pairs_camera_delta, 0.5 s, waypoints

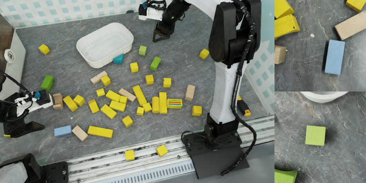R 80 -240 786, -40 34 85, 20 -87 44, 65. L -310 81 594, 35 25 90, 38 85 -38, 65. Camera 701, 0 -48 -88

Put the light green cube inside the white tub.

R: position x=-3 y=+4 z=-5 rotation rx=-1.6 ry=-1.3 rz=-0.5 grip=-1 | L: position x=-3 y=+18 z=+2 rotation rx=-5.9 ry=-1.1 rz=+7.5 grip=-1
